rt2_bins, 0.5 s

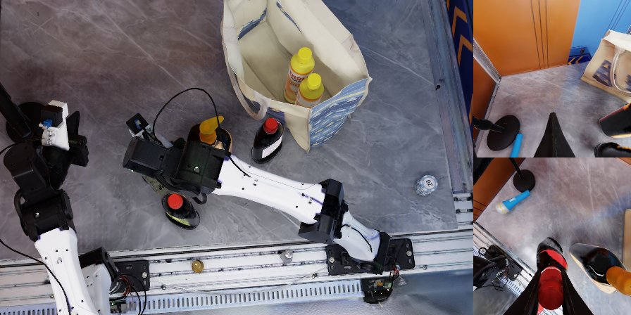R 201 141 243, 36 31 -88, 60 -80 -4, 24. L 304 306 258, 90 -29 -33, -30 -95 1, 0. Camera -112 13 1376, 27 -2 -96, -8 -100 0

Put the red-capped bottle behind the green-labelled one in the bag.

0 141 115 160 144 109 131 255 128 128 128 128 128 128 255
